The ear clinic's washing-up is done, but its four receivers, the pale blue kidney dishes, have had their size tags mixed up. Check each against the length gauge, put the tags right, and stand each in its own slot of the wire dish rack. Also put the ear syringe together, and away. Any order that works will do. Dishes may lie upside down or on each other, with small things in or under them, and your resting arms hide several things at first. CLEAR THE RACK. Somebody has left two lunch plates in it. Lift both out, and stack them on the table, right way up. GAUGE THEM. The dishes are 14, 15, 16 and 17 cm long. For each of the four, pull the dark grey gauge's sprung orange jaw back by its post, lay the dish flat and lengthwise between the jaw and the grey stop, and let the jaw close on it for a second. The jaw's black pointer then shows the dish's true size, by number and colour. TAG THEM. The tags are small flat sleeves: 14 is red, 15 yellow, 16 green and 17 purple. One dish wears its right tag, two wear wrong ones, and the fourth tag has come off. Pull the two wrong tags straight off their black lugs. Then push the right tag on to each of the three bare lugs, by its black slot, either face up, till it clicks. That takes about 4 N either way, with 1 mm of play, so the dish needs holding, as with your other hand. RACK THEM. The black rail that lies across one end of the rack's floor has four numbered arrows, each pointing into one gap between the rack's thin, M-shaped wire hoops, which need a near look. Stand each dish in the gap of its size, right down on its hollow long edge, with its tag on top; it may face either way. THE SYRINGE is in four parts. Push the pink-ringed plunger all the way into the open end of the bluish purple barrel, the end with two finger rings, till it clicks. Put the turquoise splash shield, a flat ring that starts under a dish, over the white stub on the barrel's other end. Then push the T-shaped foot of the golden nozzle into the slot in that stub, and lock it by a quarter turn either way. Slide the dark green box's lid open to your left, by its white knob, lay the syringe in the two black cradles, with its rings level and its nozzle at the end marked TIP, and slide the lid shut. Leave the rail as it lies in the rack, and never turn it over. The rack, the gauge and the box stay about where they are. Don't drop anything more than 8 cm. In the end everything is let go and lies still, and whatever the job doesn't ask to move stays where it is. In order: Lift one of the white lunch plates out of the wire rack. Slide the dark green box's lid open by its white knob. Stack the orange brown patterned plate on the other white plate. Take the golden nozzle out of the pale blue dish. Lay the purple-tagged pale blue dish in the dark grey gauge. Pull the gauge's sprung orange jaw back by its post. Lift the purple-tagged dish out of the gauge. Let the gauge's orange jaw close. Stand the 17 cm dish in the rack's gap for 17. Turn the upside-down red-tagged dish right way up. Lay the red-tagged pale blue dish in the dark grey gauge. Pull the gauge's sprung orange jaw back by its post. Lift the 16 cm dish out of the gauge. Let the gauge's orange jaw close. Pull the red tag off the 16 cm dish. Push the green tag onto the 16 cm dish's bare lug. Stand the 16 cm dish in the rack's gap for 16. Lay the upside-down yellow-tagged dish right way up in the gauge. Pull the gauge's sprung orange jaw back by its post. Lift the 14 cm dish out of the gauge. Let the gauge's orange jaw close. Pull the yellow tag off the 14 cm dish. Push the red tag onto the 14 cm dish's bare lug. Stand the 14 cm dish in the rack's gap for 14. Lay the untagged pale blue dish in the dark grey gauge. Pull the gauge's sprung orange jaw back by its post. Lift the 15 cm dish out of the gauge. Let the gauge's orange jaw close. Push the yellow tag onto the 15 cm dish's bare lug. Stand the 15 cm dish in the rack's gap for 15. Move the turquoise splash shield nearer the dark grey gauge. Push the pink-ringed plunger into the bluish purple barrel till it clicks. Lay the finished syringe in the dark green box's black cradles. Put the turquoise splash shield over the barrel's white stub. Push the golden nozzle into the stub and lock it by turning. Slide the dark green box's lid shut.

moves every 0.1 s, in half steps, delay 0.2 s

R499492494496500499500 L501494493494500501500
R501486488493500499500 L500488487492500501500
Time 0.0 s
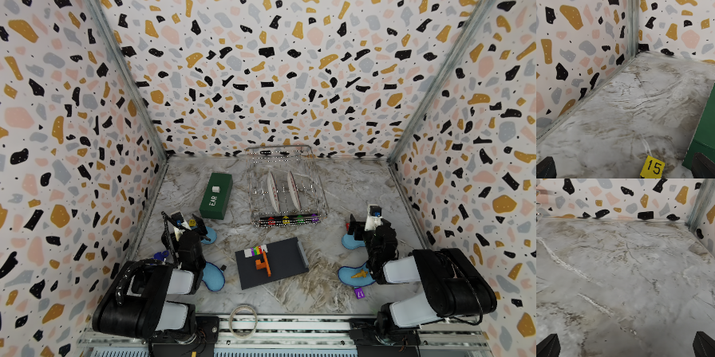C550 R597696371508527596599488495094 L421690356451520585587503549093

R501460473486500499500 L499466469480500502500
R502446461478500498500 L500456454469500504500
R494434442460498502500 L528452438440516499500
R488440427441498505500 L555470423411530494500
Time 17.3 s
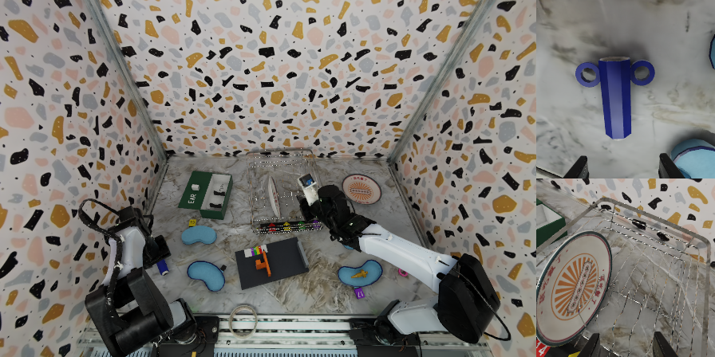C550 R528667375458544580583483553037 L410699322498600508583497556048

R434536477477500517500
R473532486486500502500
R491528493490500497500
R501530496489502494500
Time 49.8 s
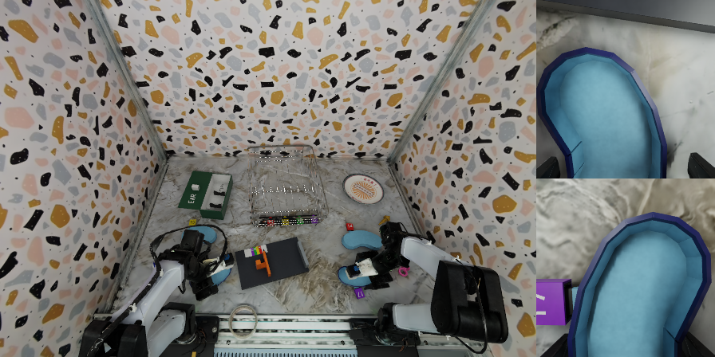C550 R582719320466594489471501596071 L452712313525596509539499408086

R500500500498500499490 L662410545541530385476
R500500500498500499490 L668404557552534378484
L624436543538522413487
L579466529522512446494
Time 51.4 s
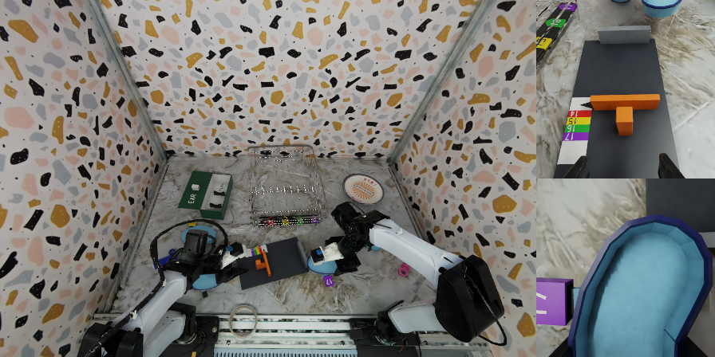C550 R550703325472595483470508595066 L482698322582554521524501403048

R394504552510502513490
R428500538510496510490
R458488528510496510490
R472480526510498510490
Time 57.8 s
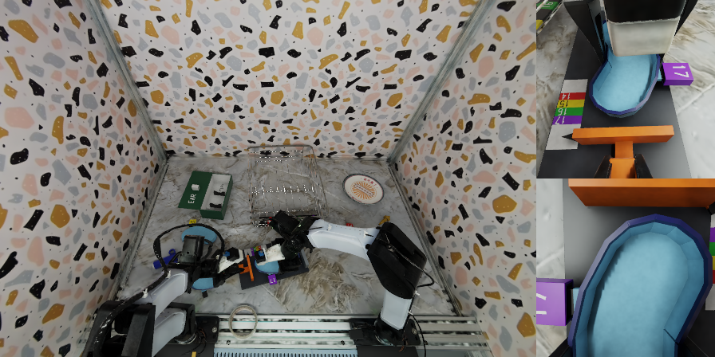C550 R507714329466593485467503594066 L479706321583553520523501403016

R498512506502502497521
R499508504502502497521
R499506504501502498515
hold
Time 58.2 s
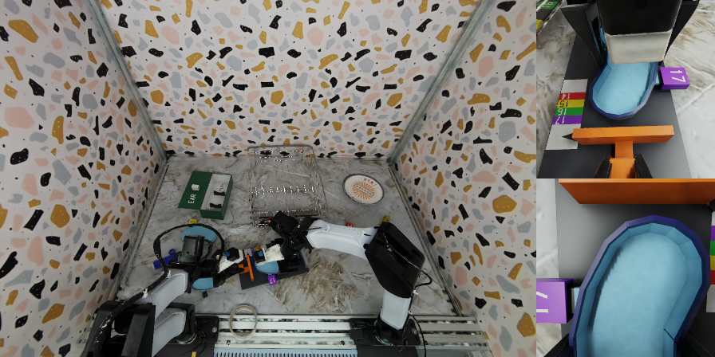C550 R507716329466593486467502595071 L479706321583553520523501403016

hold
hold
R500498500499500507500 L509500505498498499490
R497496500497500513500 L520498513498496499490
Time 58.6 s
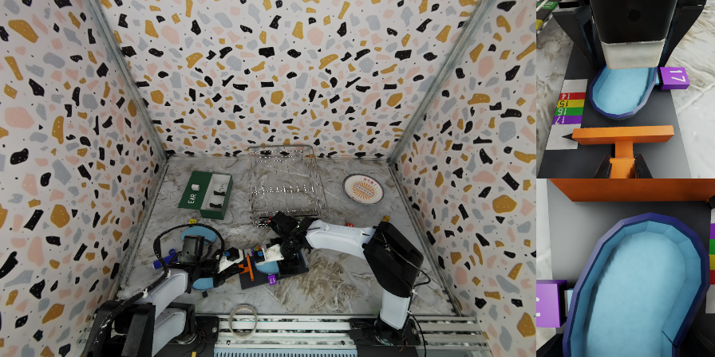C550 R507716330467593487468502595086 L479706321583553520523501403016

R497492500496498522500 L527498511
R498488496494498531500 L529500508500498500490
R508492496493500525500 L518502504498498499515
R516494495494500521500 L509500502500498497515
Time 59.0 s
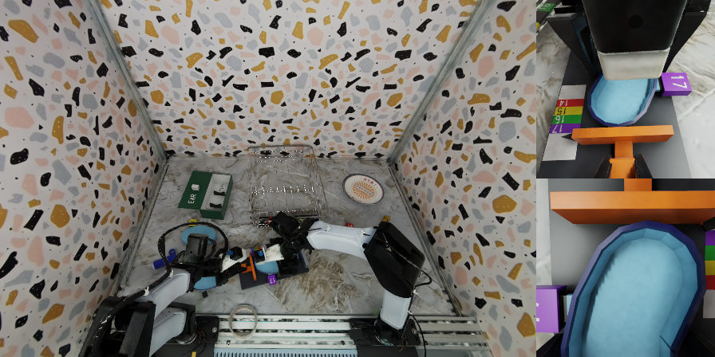C550 R506716330463592487468501595086 L481706322582553519522501402016

R514494495496498512500 L504500501500498497512
R514494495498498506500 L504494501
R511494496 L504494501
R511496496 L506492499502498494500
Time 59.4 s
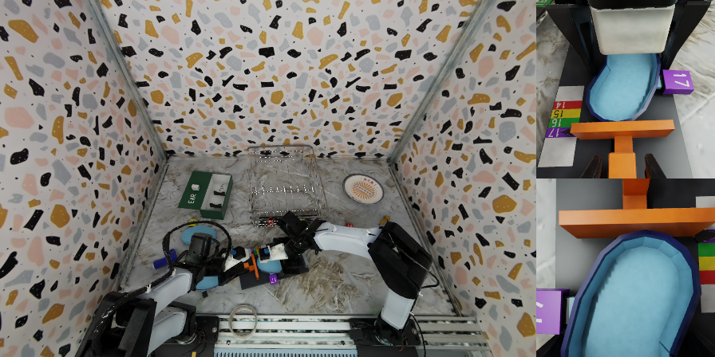C550 R506716330453587485470500595086 L483707322581555519522500403029

R511496496 L506492499502498494500
R511496496 L506492502502500494500
R511496496 L504490505
R508496496 L504492505
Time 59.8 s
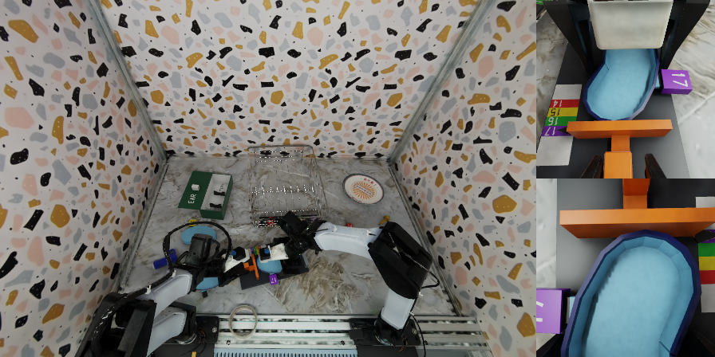C550 R507716330452586484469500595086 L483707322581555519523499403029

R505496496 L503494502
R501496498 L503496500
R500496500
R499496502
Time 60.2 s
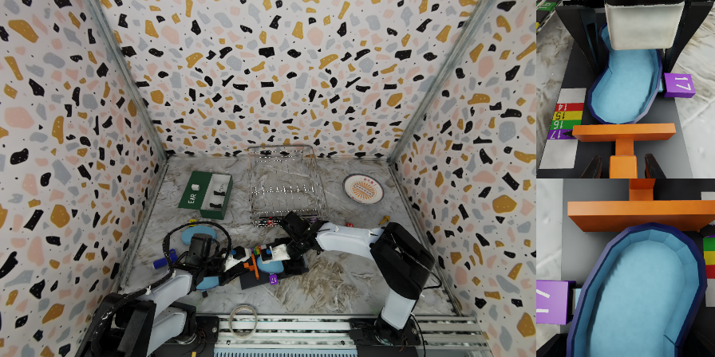C550 R508716329452586484468500595086 L483706322582554520524501403029

R497496500
R497496500
R496496502
R496496502
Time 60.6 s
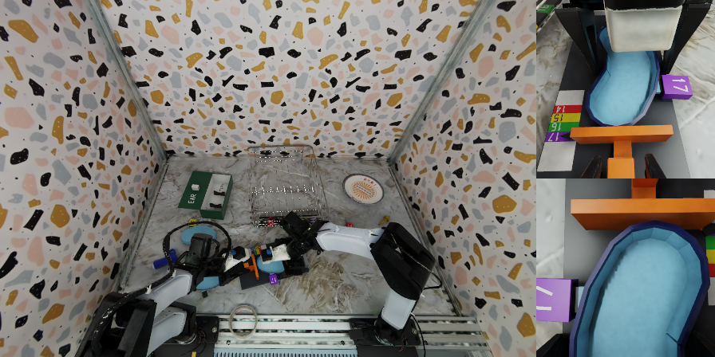C550 R508716329453587484468501595086 L484706322582553519523500403029

R496496502
R496496502
R496496502
R496496502
R496496502
R496496502
R496496502
R496496502
R496496502
R496496502
R496496502
R498498503
R496498502
R499498502
R499498502500500500469 L500500500500500500478
R499498502500500500469 L500500500500500500478
R500500500500500500484 L500500500500500500489
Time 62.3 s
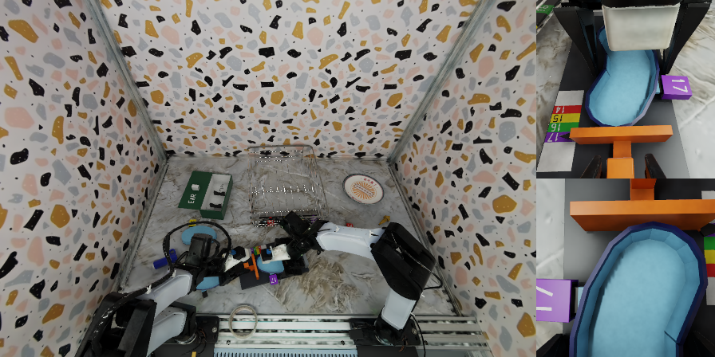C550 R508716329453587484469501595079 L484706322583553519523500403024

R500500500500500500489 L501500498500500500493
R500500500500500500489 L501500498500500500493
R500500500500500500489 L501500498500500500493
L494500495
L487502490499502502490
L480502490
L477500490500500500490
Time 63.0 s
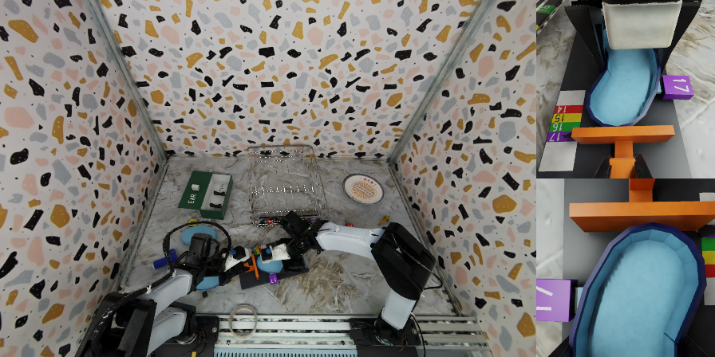C550 R508715329452586484469501595067 L483706322582553520523501403016

R497490498500504500490 L483500492
R495478494498508499490 L489500494
R500452490497508498490 L495500496
R507428491495506494490 L495500496
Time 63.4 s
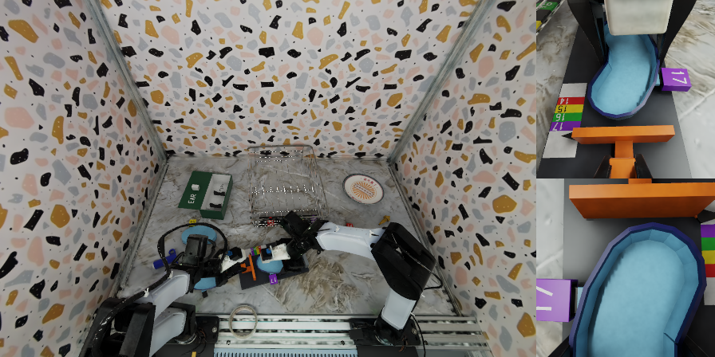C550 R508715329452586484470501595067 L481706322582553520523501403016

R542436498496498495490 L498500496
R577456502496490495490 L498500496
R584488502496486495490 L498500496
R573504504498486496490
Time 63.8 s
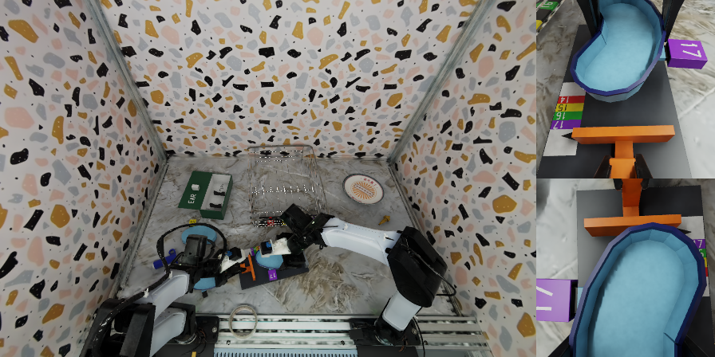C550 R509704330451586485471500596067 L480706321582553520523501403016

R541504489486496505490 L514498505
R523492483474508510490 L529494515501498498490
R518458481446528527490 L553488533502492497490
R521428483422546541490 L571482545505488494490
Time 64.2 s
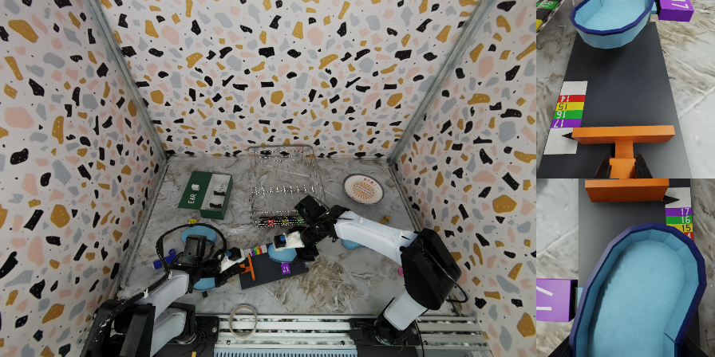C550 R518701333450585484471501596067 L481706322582553520523501403016

R522400484405556553490 L569490531501494496490
R518382484397556561490 L559498515500500497490
R516380482395550563490 L537498508500500497515
R519386485395544563490 L521498506500498497515
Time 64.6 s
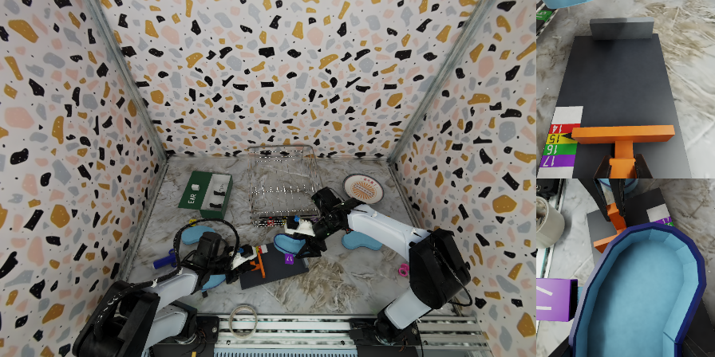C550 R522694335434572477489522597067 L489706324582554520523501403016

R520428488423532547490 L510498503500498497512
R519464492452522529490 L507496508
R509486492475510516490 L505494509
R502494494484504511490 L505494509
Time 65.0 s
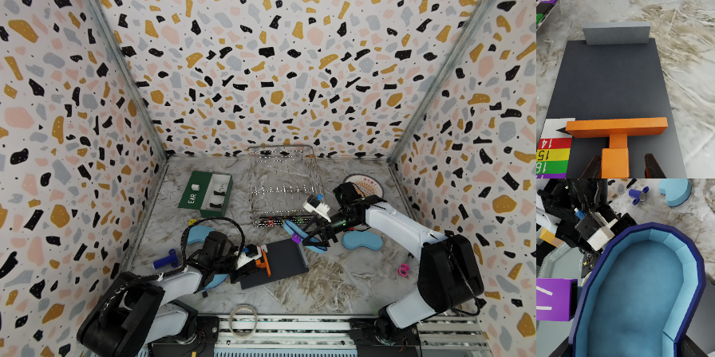C550 R526677335410537476504561579067 L493706324582554518522499402029

R501498493488502509490 L505496509
R501502493491500508490 L504496508
R502504491492500507490 L493490499502498501500
R502504491494500505490 L482486491498500503500
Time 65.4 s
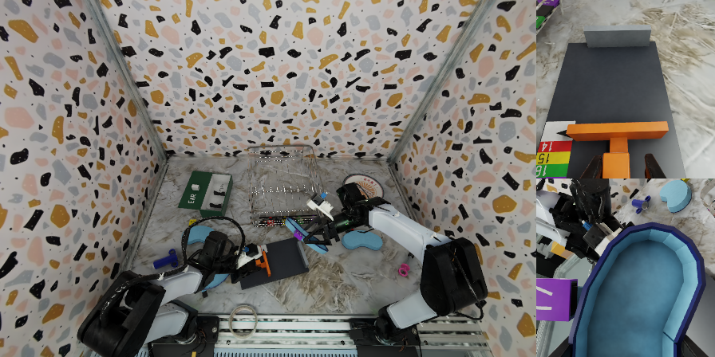C550 R526675336408533477505566575067 L493706324583553518522499402029

R501504493495500504490 L470460474496508512500
L461440459495518519500
L486414466519538538500
L512408469538556555500
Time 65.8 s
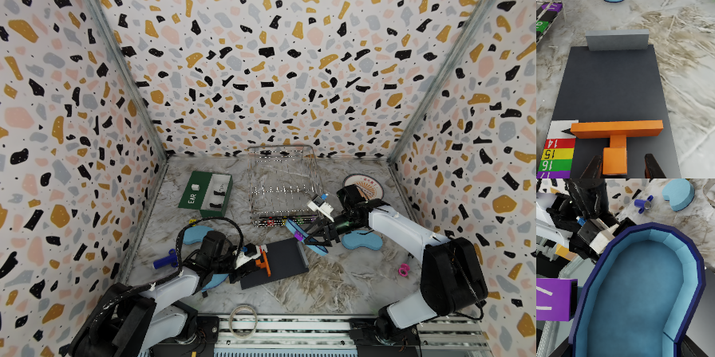C550 R526676335408530477504568573067 L492701323582554519522501402029

L533408480554566567500
L532408497568566573500
L528408506570566570500
L527406508571568568500
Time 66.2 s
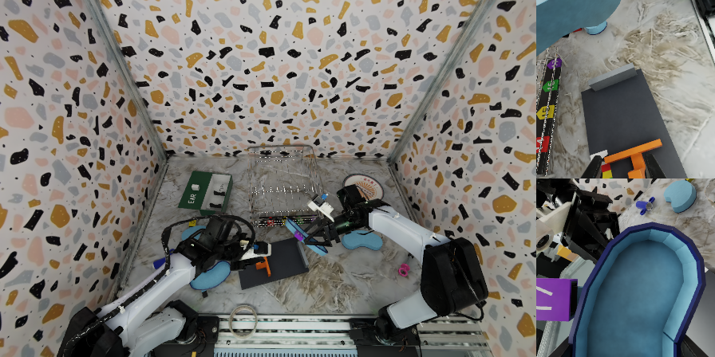C550 R526676334407529477503568573067 L498679323576563513492529405029

L523410503565568563500
L520416500560566557500
L517432501542544538500
L520444503525526520500
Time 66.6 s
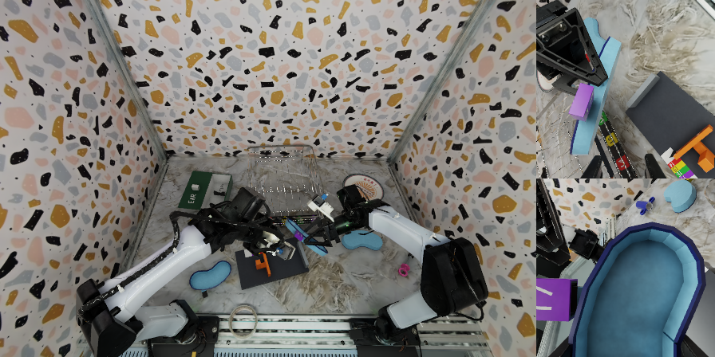C550 R526676334407529477503568573067 L510658327564575516452555432029

L503476500513510513500
L491494498505504509500
L484504495503500510500
L482504496501500508500
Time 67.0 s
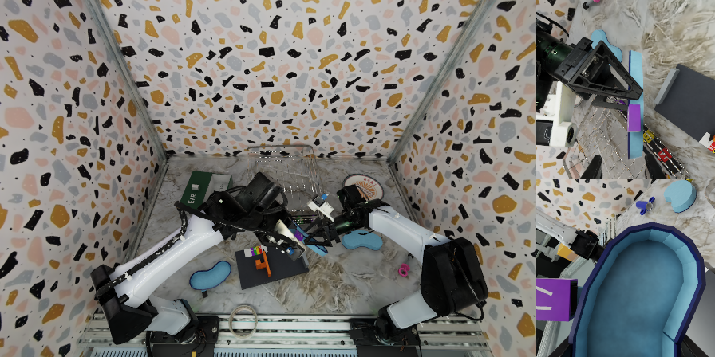C550 R526676334407529477503568573067 L516648328562577518439561449029

L484502498501500508500
L485502496501500508500
L487500497501500506500
L493496499
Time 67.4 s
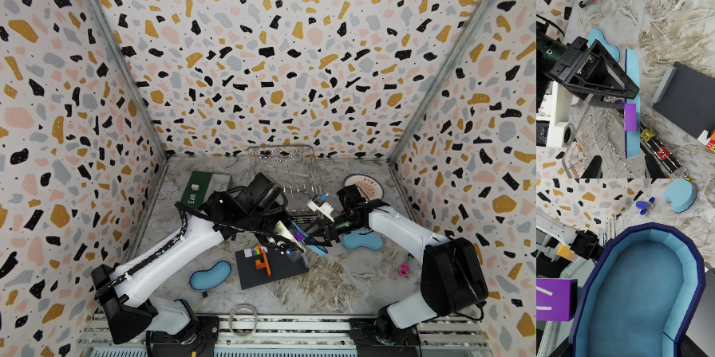C550 R526676334407529477503568573067 L516649328560578518438560449029

L496496499
L499494502
L499496502
hold
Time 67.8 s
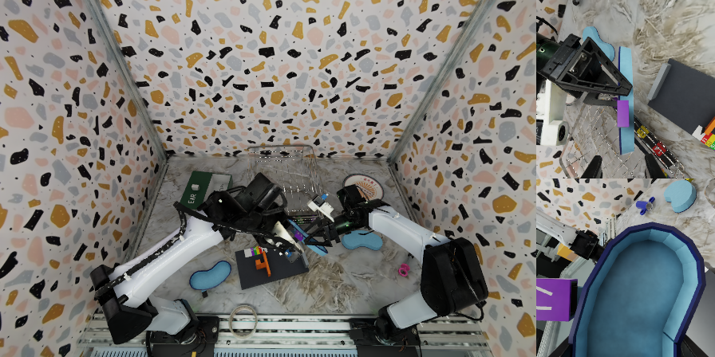C550 R526676334407529477503568573067 L514649327558579518436558449029

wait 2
L508504503
L515512507500502497500
L532528517499504494500
L546546528499506492500
L552560528498506493500
L552562521496504495500
L541552509495504496500
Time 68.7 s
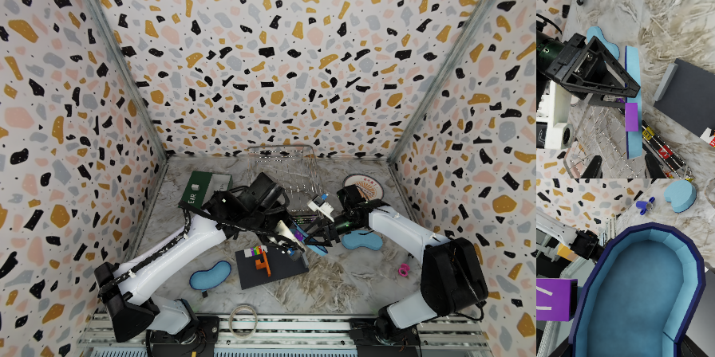C550 R526676334407529477503568573067 L517651330560578518437560451029

L529544502496502499500
L520536498
L512530497493500499500
L510524500
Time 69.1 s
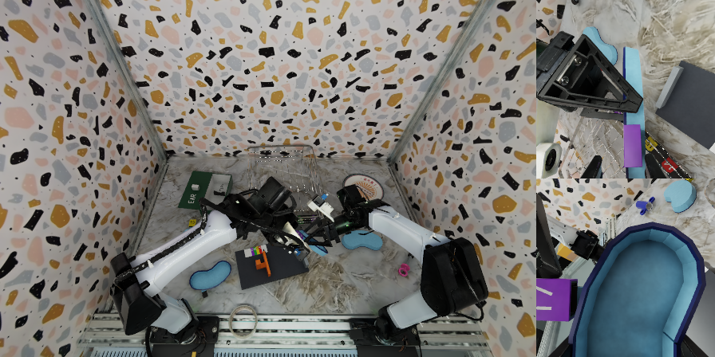C550 R526676334407529477503568573067 L521657332560578517436559451029

L508524499
L508524499494500501500
L508524499
L507520498
